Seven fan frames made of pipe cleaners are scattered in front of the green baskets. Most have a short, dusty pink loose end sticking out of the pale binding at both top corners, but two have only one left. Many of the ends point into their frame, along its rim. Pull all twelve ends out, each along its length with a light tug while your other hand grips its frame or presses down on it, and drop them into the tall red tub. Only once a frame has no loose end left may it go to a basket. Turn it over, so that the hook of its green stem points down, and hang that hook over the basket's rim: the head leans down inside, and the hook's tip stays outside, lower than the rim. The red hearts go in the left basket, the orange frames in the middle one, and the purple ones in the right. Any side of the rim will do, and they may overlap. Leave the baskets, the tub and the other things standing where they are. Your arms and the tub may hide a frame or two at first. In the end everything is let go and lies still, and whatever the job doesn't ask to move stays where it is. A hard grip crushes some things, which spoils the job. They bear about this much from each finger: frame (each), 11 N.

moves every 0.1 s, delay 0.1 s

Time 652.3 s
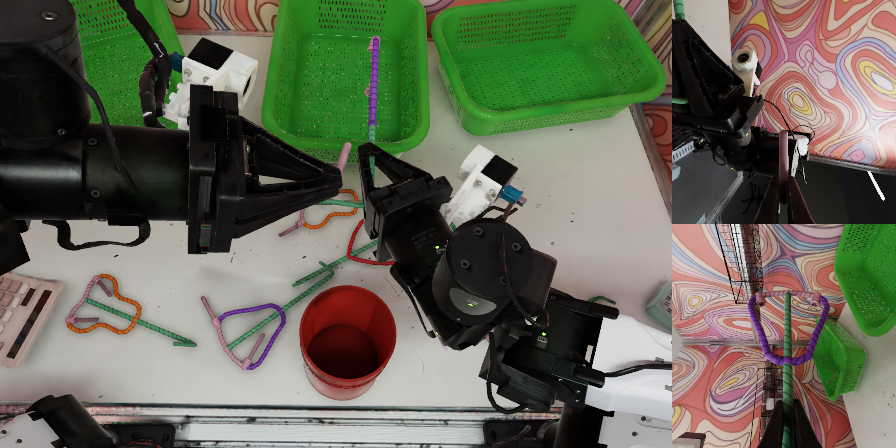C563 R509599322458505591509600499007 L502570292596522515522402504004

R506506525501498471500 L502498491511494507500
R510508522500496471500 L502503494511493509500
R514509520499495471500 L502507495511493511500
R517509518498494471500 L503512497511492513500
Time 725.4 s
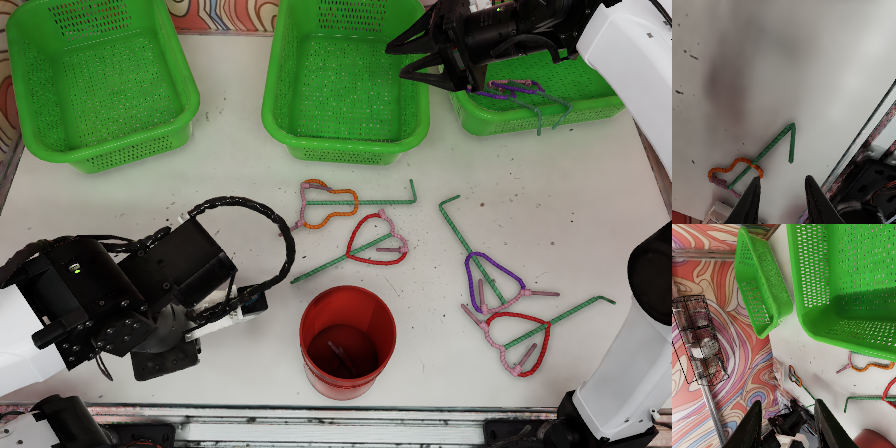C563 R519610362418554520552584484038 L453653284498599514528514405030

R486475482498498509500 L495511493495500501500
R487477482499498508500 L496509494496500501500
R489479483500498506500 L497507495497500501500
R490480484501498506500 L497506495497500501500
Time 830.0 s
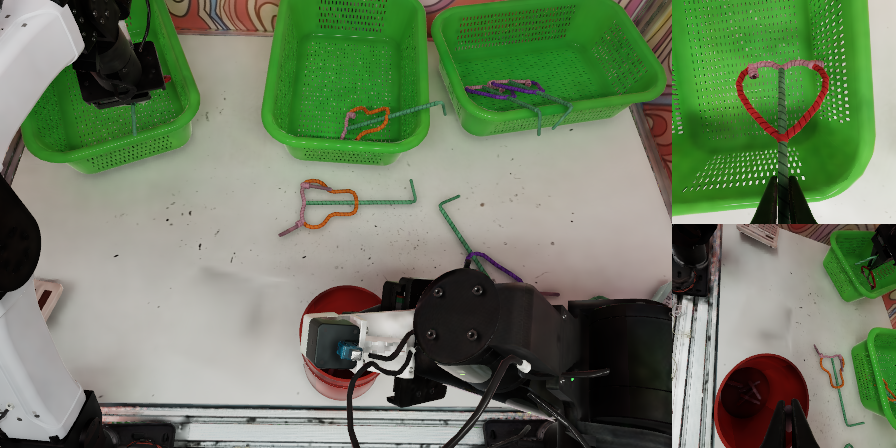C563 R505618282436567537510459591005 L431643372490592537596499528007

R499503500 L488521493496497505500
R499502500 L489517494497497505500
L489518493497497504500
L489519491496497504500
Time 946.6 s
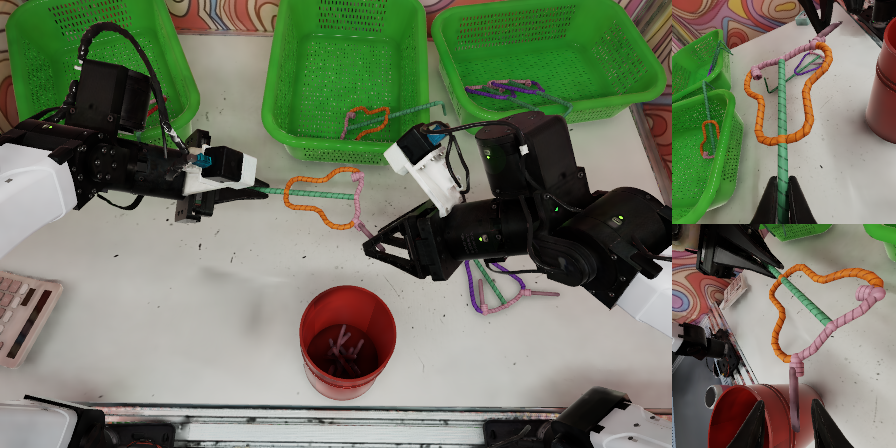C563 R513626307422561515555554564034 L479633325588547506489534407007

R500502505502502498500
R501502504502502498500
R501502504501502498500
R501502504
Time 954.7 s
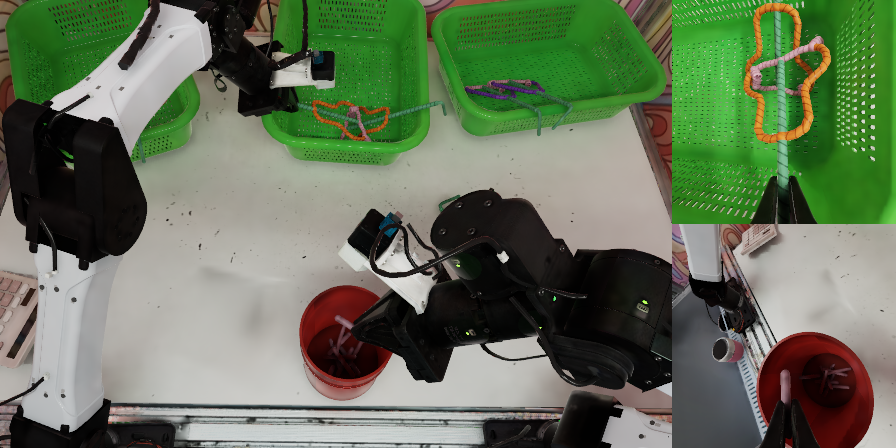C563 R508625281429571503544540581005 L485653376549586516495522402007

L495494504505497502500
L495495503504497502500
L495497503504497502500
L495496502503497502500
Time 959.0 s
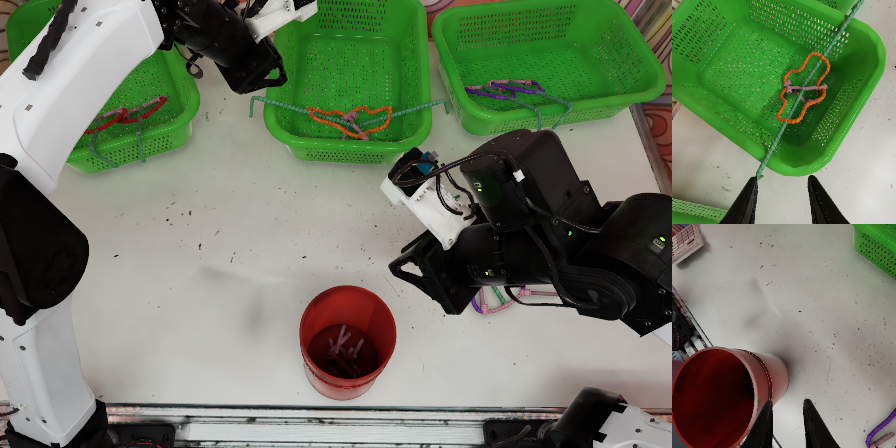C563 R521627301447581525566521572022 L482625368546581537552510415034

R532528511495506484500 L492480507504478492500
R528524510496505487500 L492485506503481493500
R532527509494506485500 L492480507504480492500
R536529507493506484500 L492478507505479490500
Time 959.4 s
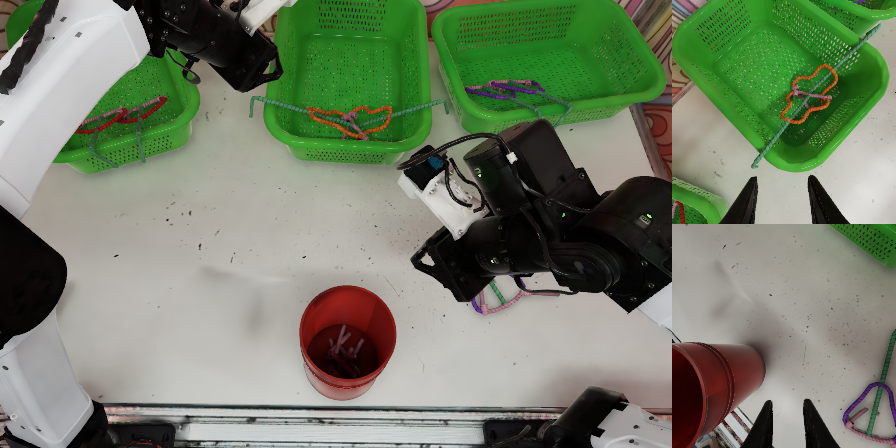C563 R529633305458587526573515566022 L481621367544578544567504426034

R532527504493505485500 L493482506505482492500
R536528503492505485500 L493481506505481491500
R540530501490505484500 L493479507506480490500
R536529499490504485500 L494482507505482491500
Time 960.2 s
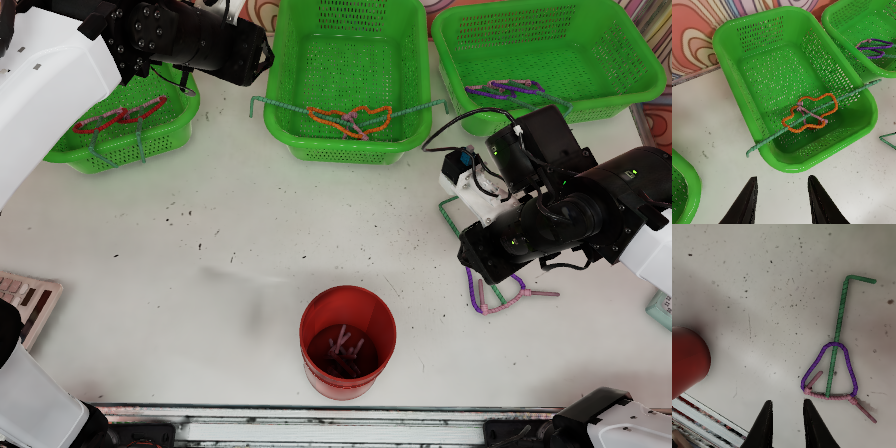C563 R547643310482597518585506553022 L479614363542570558586489451034

R541531489485504487500 L495478506506482486500
R536529488486503488500 L495481506506483488500
R531529486487501490500 L495480505506484488500
R526527486489500492500 L495480506506484488500
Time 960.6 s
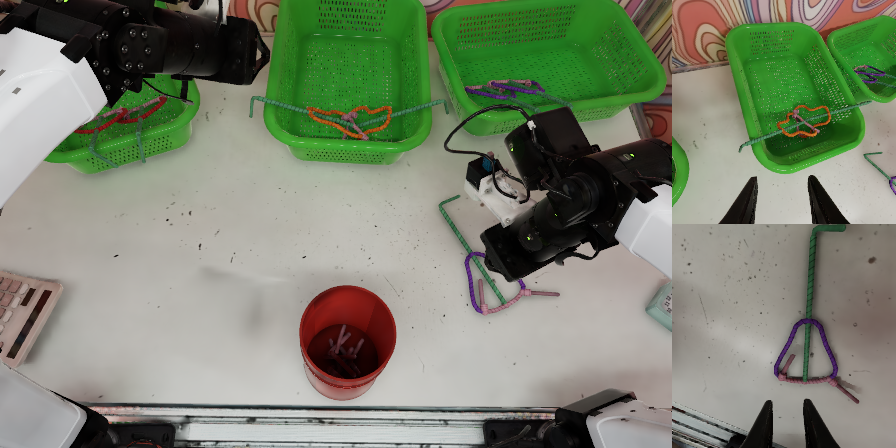C563 R558650311492599510589502546022 L478610361542565564590478464034

R523526486489500493500 L494482506505485488500
R518522488491500494500 L495484507505487491500
R513520490493499495500 L495485507506488492500
R510519490494499496500 L495486507505489493500
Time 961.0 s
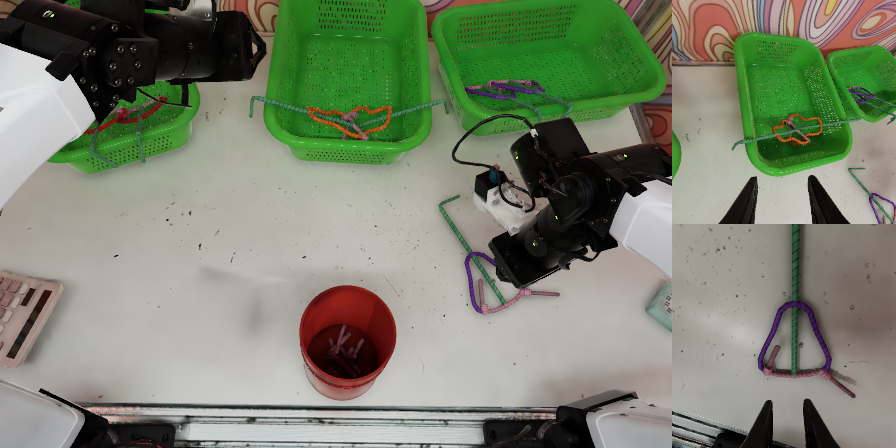C563 R563655309497600503590501544022 L478607360541560568591468474034

R509519490494499497500 L495487506505490493500
R509519491494499497500 L495485507506491494500
R509518491495499497500 L495486506506491494500
R508518491495499497500 L495486506505491495500
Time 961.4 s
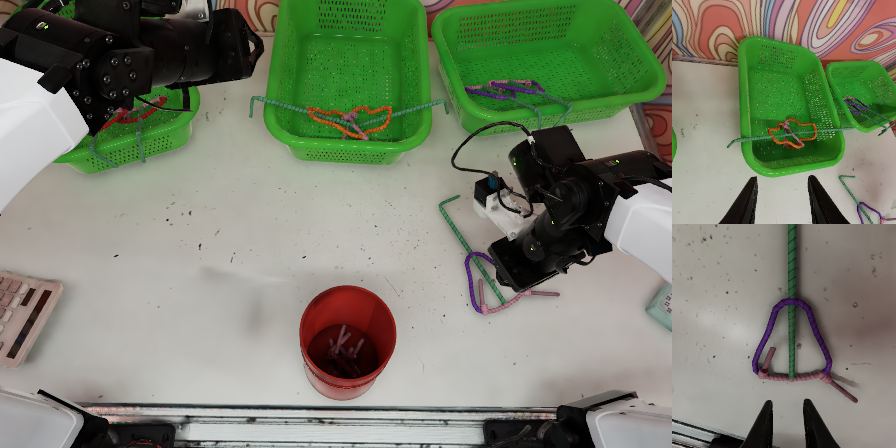C563 R564658309498600502590501544022 L477605359540558571590462480034

R508517490495499497500 L495486507505492495500
R507514491494499498500 L495488508505493497500
R507511491495499498500 L496491509505495499500
R507510490495499498500 L496492509505495500500
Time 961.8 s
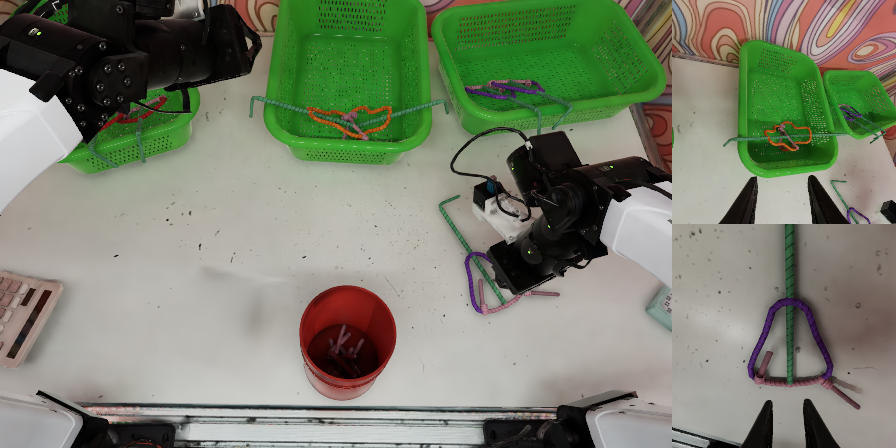C563 R564661309499600502590500544022 L477603359540556573589457484034

R506509490495499498500 L496493509505496501500
R506509489494499498500 L496493509505496501500
R506508489494499498500 L497494508504497501500
R505507490495499498500 L498496506503498501500
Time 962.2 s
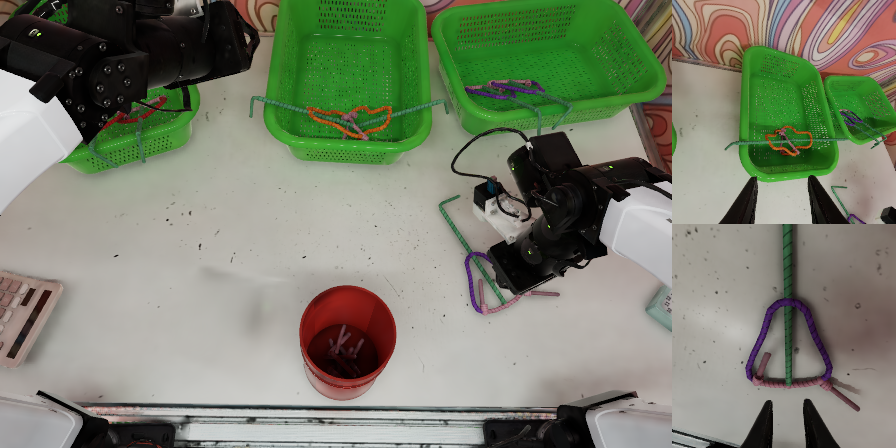C563 R565661308499600501590500544022 L476602360538554575589457485034

R503505492497499498500 L499498504
R502502496 L500499502
R501501498
hold
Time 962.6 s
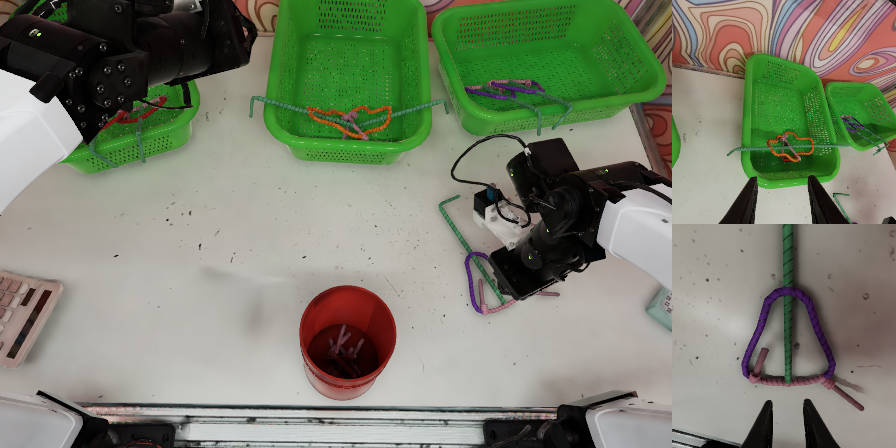C563 R566663307500600499589500545022 L476601361536552577590458486034

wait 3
R500506500
R501513501
R501518502
R500518505
R499511507
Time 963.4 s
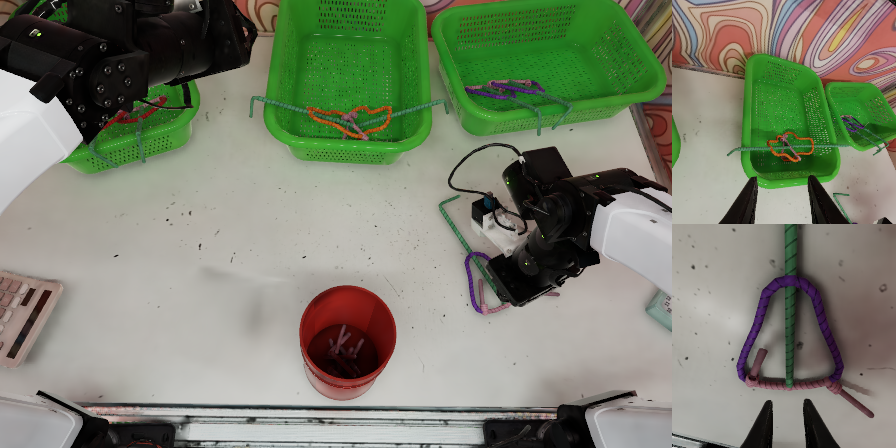C563 R566667305501600496589501545022 L476601361536552577590458486034

R498509509503500502500
R498508508503500501500
R498509506
R498509505
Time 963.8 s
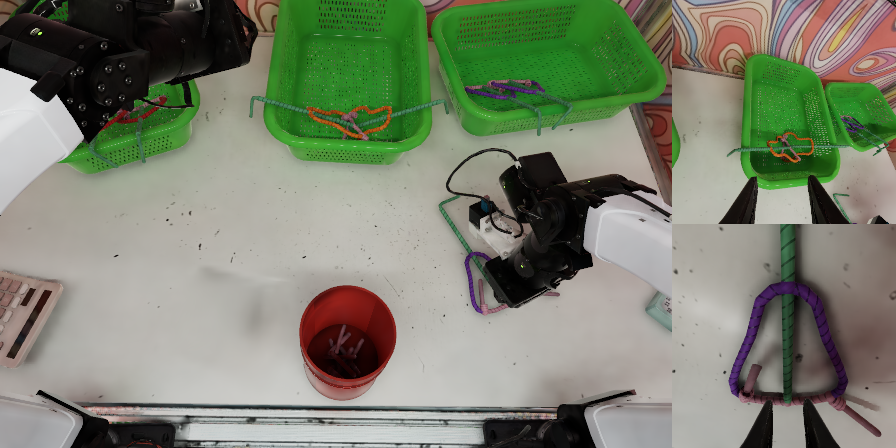C563 R566670306501600496589501545022 L476601361536552577590458486034

R498509505
R498507506503500501500
R498506505
R498506505
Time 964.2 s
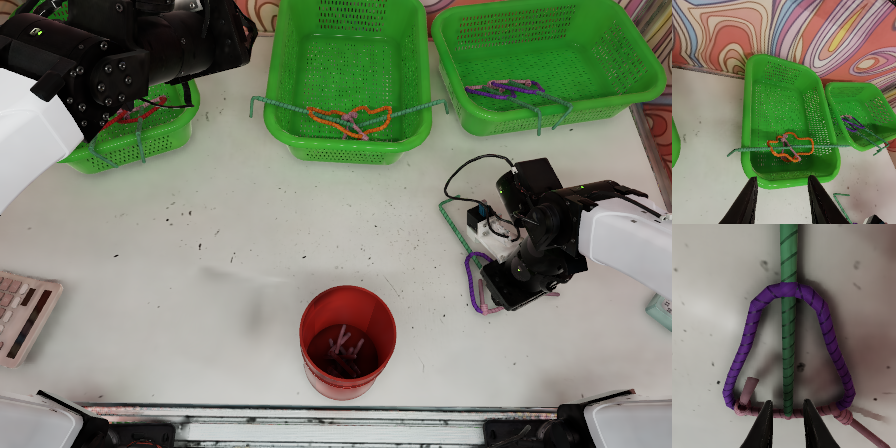C563 R566673306501600496589501545022 L476601361536552577590458486034

R499504505
R499503505
R499501505
R498501504
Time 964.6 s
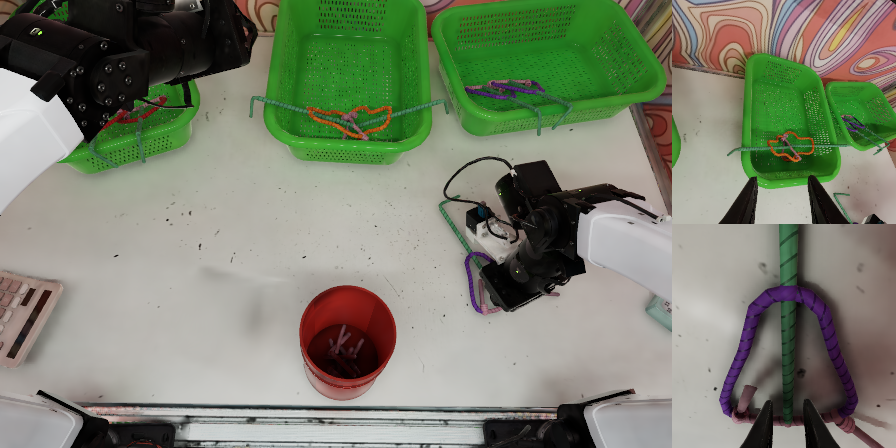C563 R566674306501600497589500545022 L476602361536552577590458486034

R498501504
R499501503
R499501503
hold
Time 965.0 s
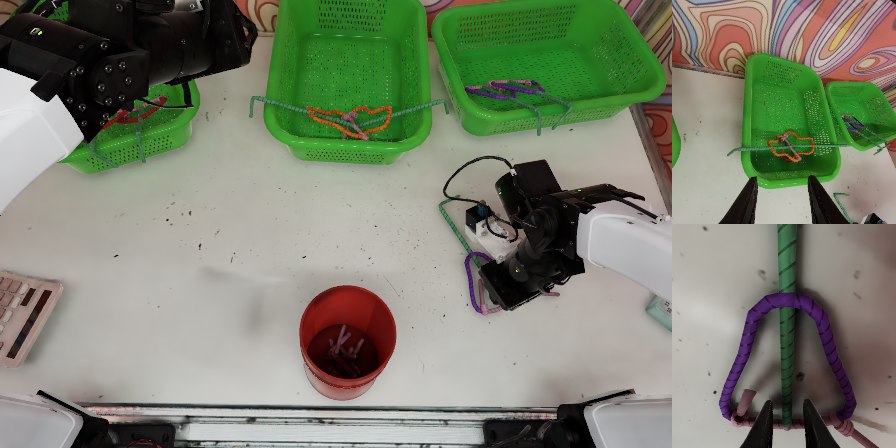C563 R566674307501600498589500545022 L476602361536552577590458486034

hold
hold
hold
R500500499499500500485
R500500499499500500485
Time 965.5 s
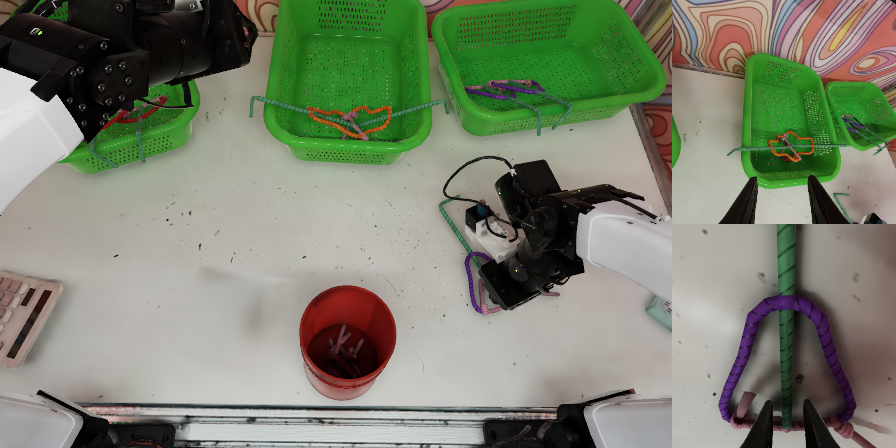C563 R566674307501600498589500545018 L476602361536552577590458486034

R500500500500500500493
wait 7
R500496500
R500492500
R500485500
R500478501
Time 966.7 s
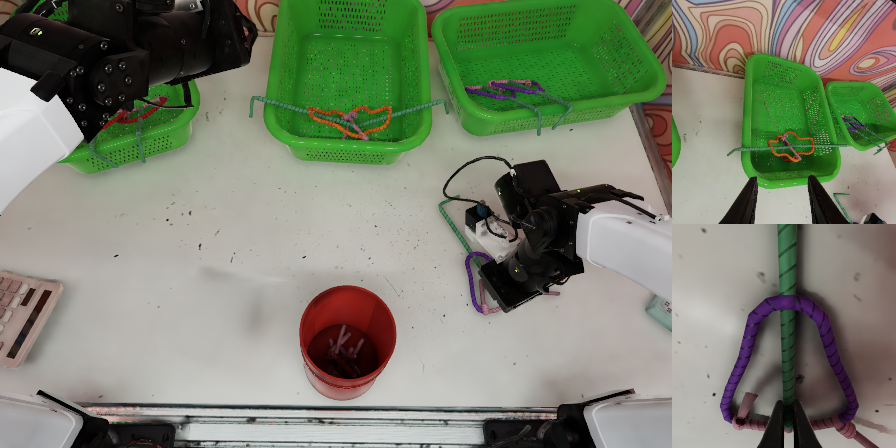C563 R566674307501600498589500545007 L476602361536552577590458486034

R499472503 L503500498500501499500
R498469505502501501500 L506500496
R494462506502503503500 L513499490500502498500
R491456506502505505500 L518498485500503497500
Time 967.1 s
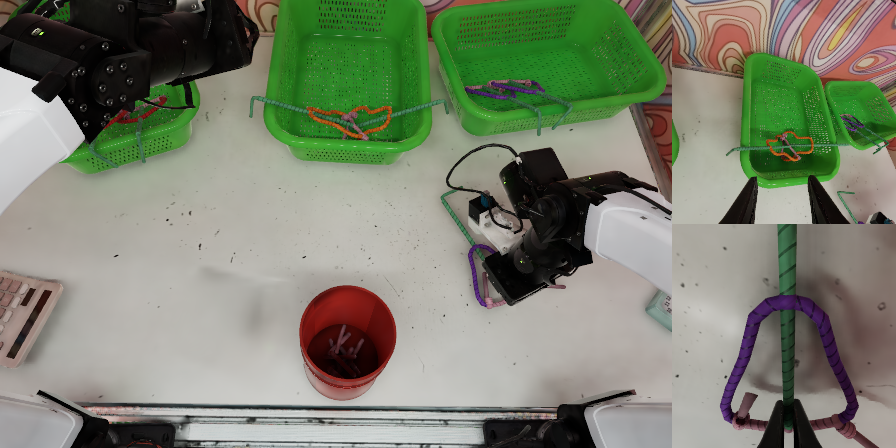C563 R566668308501600498589500545007 L477602361537552577590458485034

R490459505502506506500 L516498485500503497500
R482461506503511511500 L515497481500502496500
R475464506503515515500 L514496478499502495500
R479473505502513513500 L510495481500501496500
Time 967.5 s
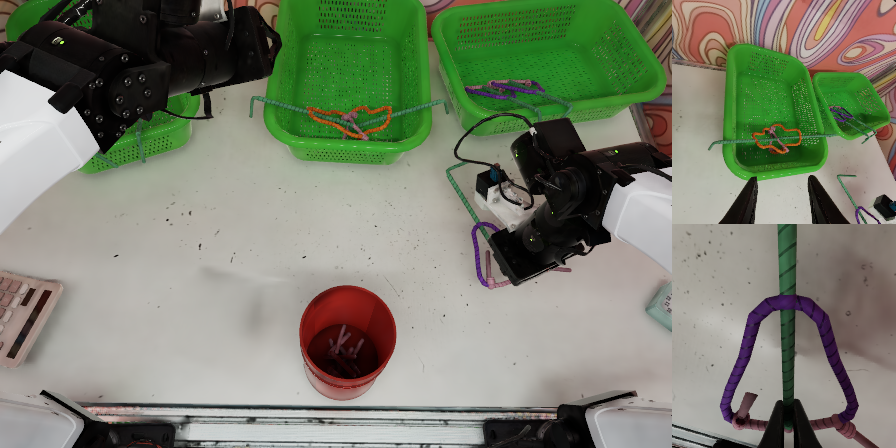C563 R563657311496600502592503540007 L484602356542553574588457481034

R474475509504513516500 L508495482500500496500
R469477511504515518500 L506498482499499496500
R463476515505516522500 L506500480499499496500
R459473520506517525500 L507499480499499497500
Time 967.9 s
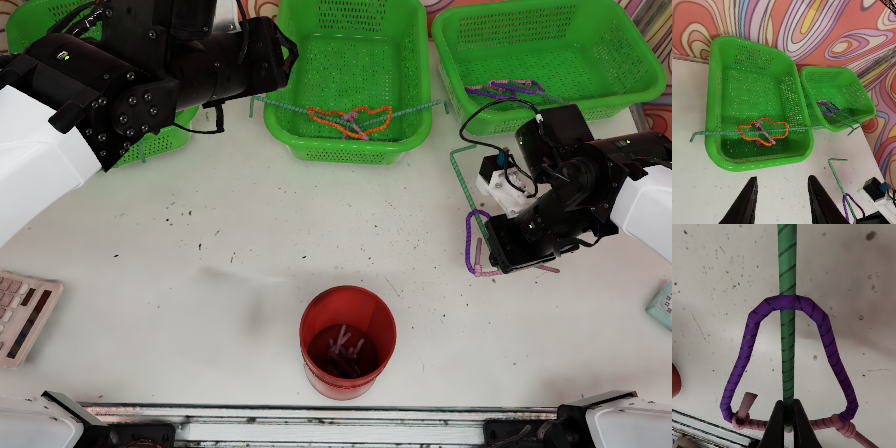C563 R557653313484599504595514528007 L489600351546551572586453478034

R458471524506518527500 L506498480499499497500
R457468525506518528500 L506497479499500497500
R456464526506517528500 L505499477499500497500
R456460525506516529500 L505500475498500497500
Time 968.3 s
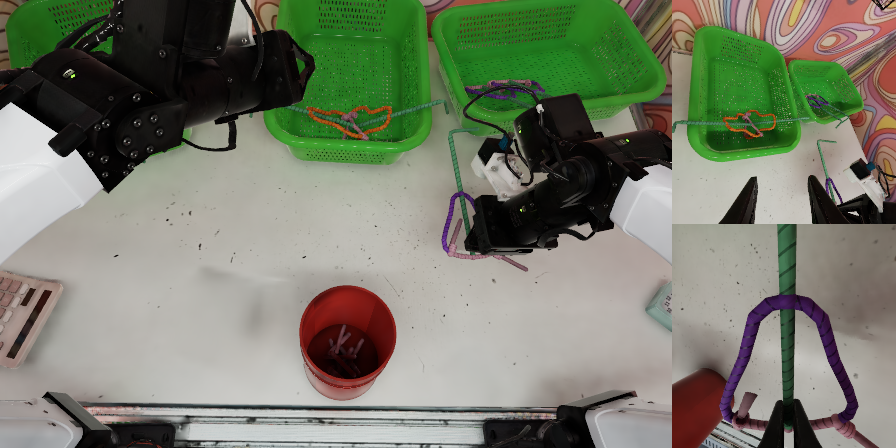C563 R548649318466593510594533513007 L494599345550550570584451476034

R457455525505514530500 L507500474498501497500
R458452524505514531500 L507501473497501497500
R460447523504512531500 L507502471497502497500
R461444521504511531500 L507502470497502497500
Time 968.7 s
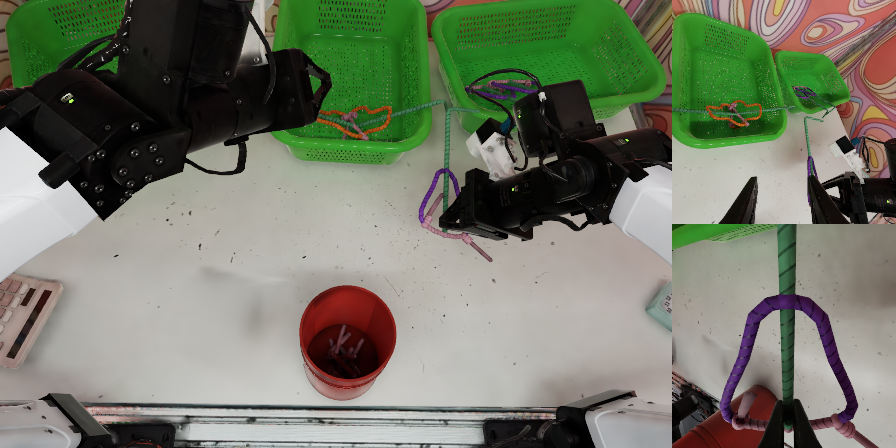C563 R538643323447583518584554499007 L498597338555549567581448473034

R463439519503510532500 L508502467497503497500
R464435517503509533500 L508501466497503496500
R467430514503507533500 L508501465497504496500
R469427512503506532500 L507500465497504496500
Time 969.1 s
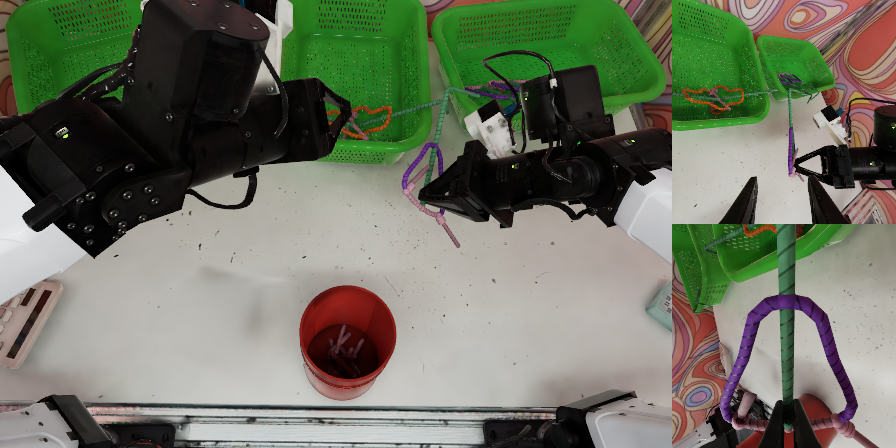C563 R529632328431568524568573488007 L503596327561549562577444468034

R476438509504504525500 L502501474498502497500
R479436508504503524500 L503500473498503497500
R482434507503503525500 L504500470498503496500
R484436506504503523500 L504500471498503497500
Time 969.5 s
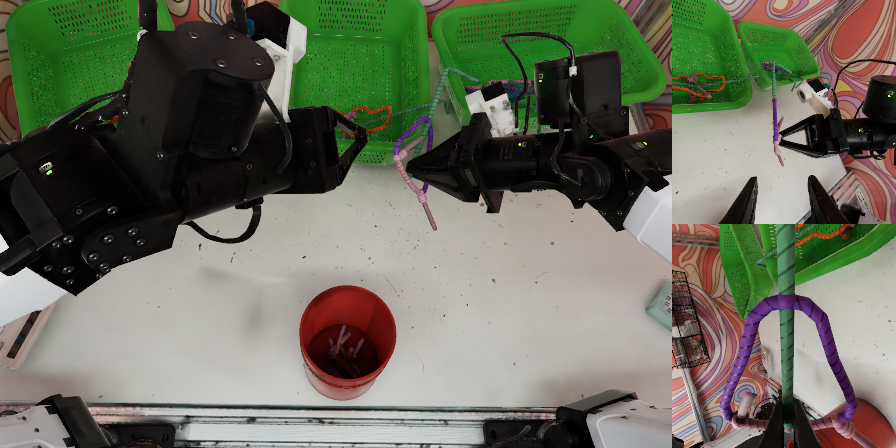C563 R524621330420553528550585482007 L507594318567547558572441464034

R486431502504502523500 L504500475498503496500
R487429499504501523500 L504501482499502496500
R488429497504500522500 L505504485499501497500
R490441497505499518500 L504503490
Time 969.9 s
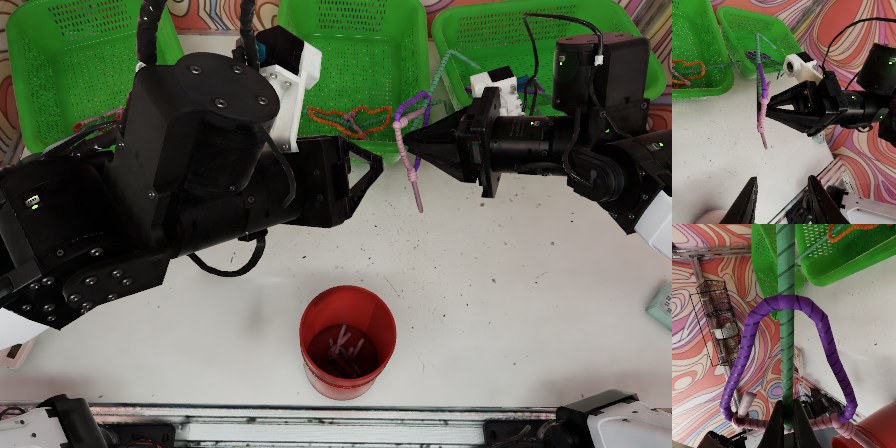C563 R521609332414539531533592477007 L510593309572545552568438460034

R491447494504497515500 L503502497500499497500
R492451491504496514500 L502503503501498497500
R492452490504495513500 L503505504501498498500
R493454489505495512500 L503506504
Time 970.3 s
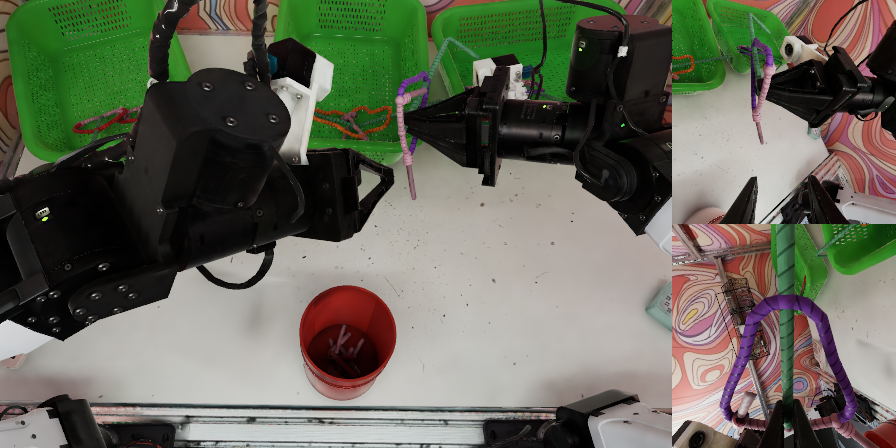C563 R520601331410530531522594474007 L512593307574544551566437459034

R494456490506495511500 L504507504
R494459490507496510500 L503508504
R495460490507496509500 L503508504
R495461490508496508500 L502507504
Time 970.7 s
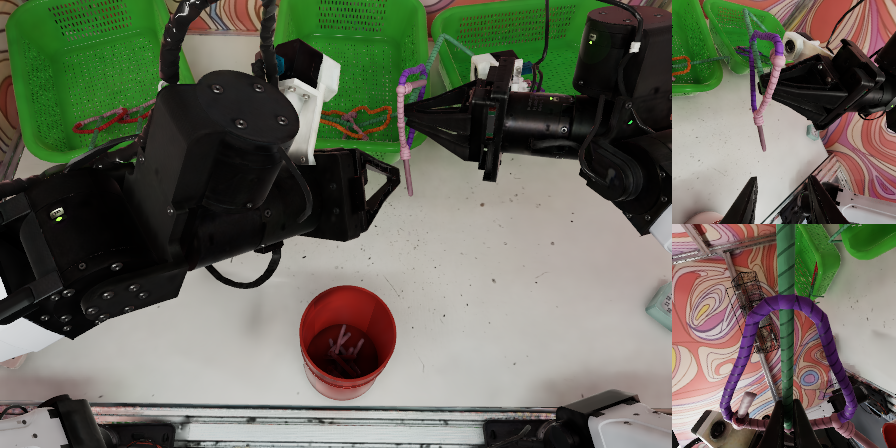C563 R518596330408525529517594471007 L514594307574543551565437458034

R496461490508496508500 L502507504500498499500
R496463491508496508500 L502507504
R497466492508497507500 L501506503
R497468493509497506500 L500507503
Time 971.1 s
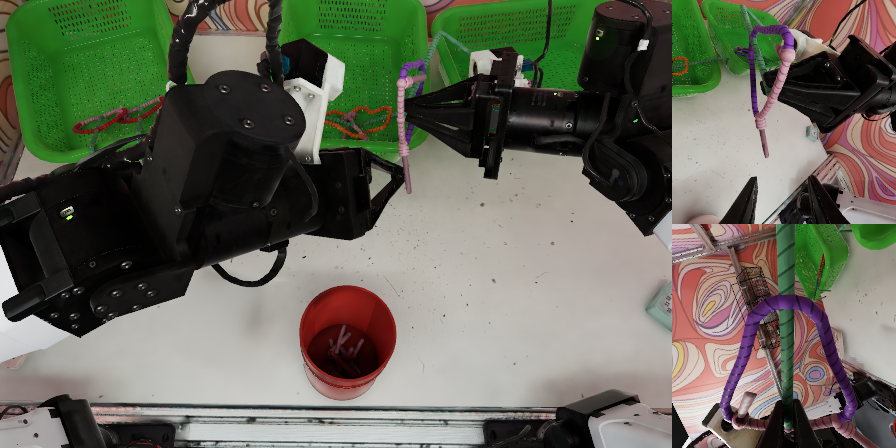C563 R518594329406522527514595471007 L515594308575543551565437458034

R497470493509497505500 L499507502
R497470493509497505500 L499507502
R497471493509498505500 L499508502
R498475494508498504500 L499506501
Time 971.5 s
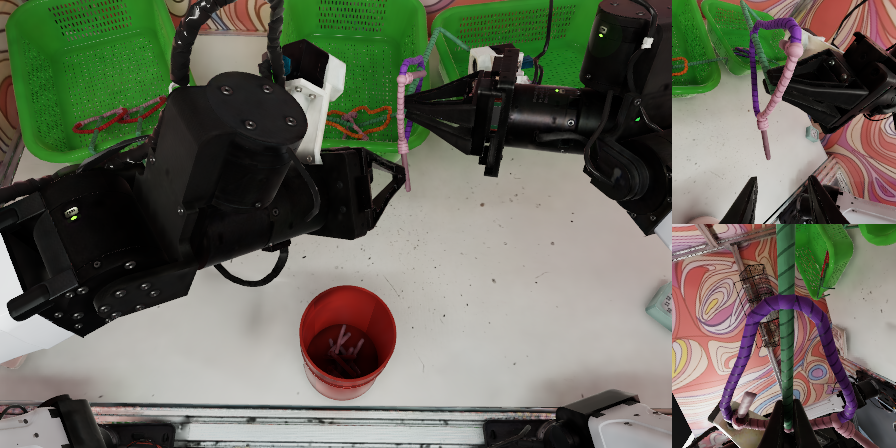C563 R517591329406520527513595472007 L515595308574543551565437458034

R499483496506499503500 L499503501
R500493499
L499498501
R500504501
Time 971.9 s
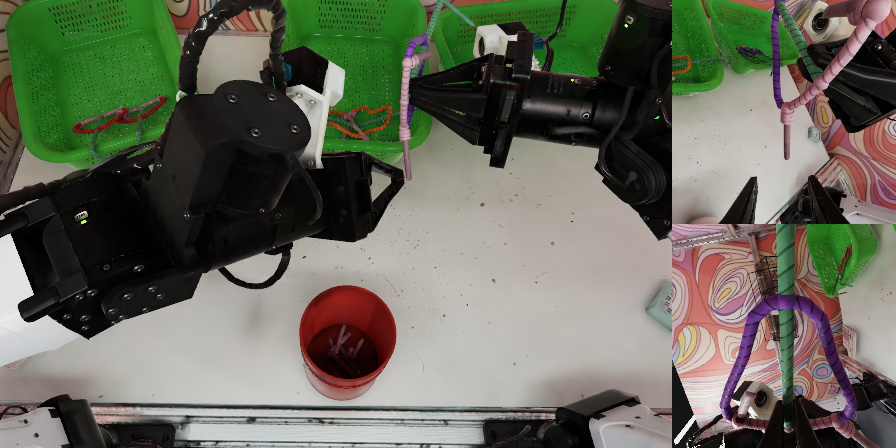C563 R517585327405515527509597480007 L515596309574543552566436459034

R500505501
R500505501
R500505501
R500505501
R500504501
R500505501
R500505501
R500504501
R500504501
R500503501
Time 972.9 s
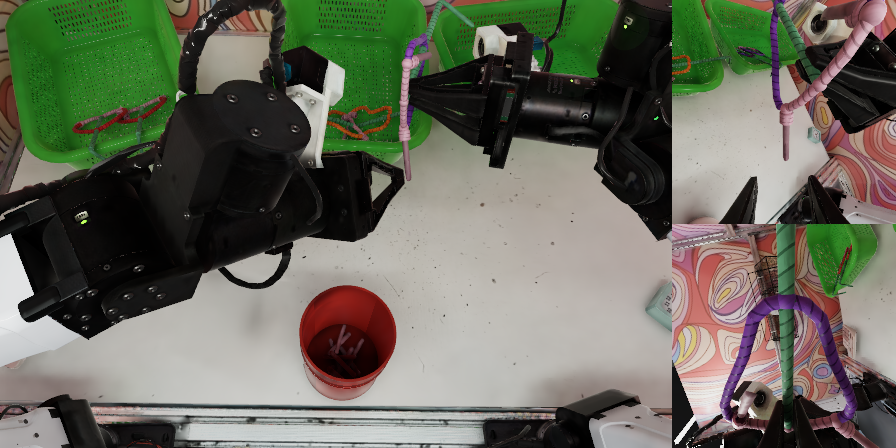C563 R517585327405515527509597479007 L515596309574543552566436459034

R500503501
R500502501
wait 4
L505502503499501499500
L509504507499502499500
L514506510500503498500
L516507513500503498500
L514506511
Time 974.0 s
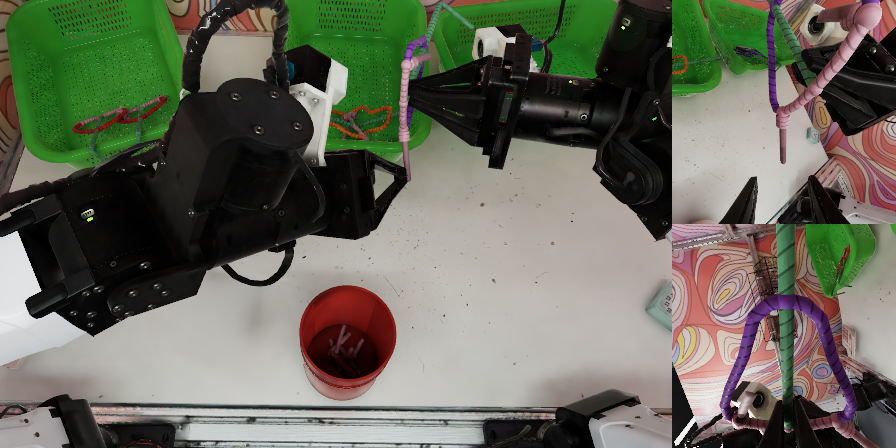C563 R517586328405515527510597479007 L516597310575543551565436459034

L513505509
L512504508
L511504508
L511504508
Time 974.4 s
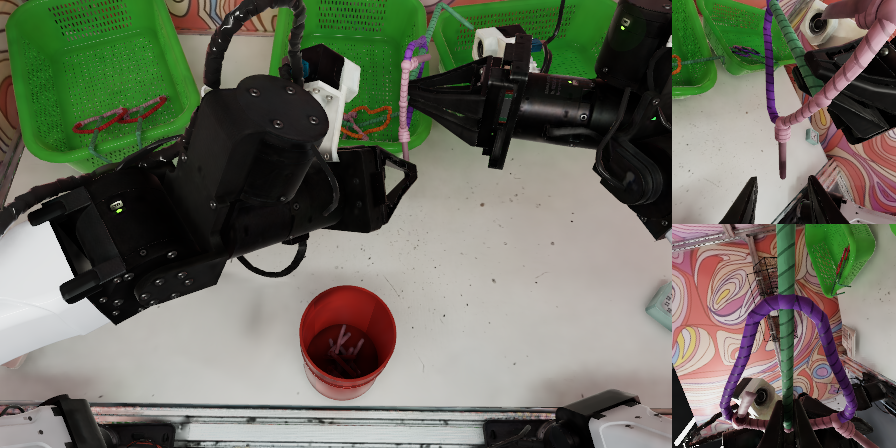C563 R517586328405515527510597479007 L519598311575542551564435459034

L511504508
L510503507
L510502507
L510501507
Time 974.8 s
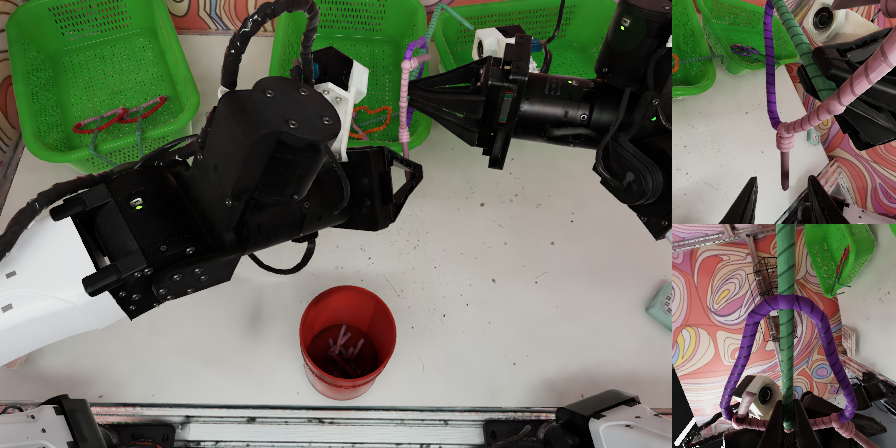C563 R517586328405515527510597478007 L520600312575543550564435459034

L509500507
L507499506
L506497505
L506496504
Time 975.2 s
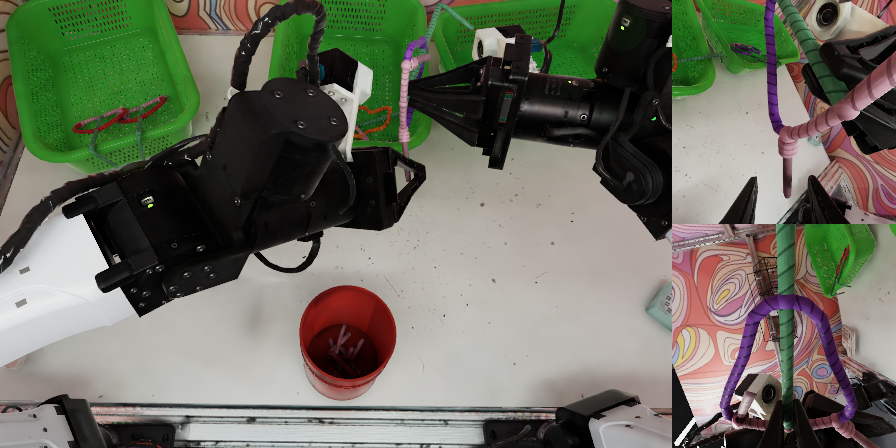C563 R517586328405515527510597478007 L521601313575543550564435459034

L506496504
L505497504
L505497504
L503497503
L502497502
L501498501
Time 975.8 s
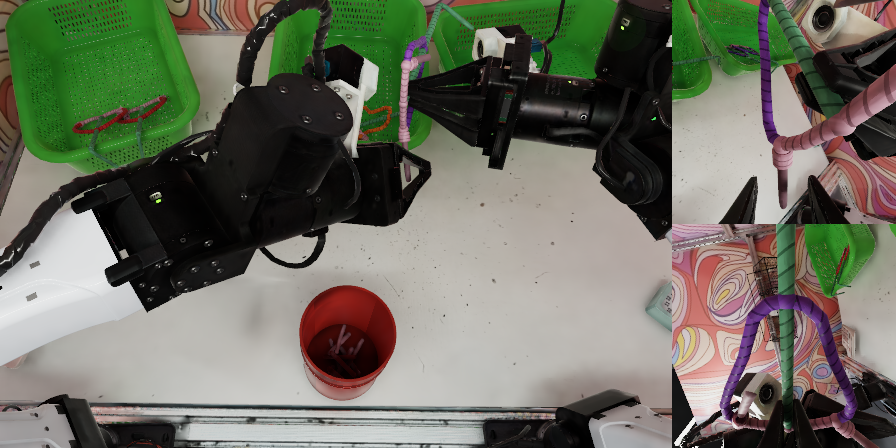C563 R517586328405515527510597478007 L523600314576542550563435458034

hold
hold
hold
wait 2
L499501500500500501472
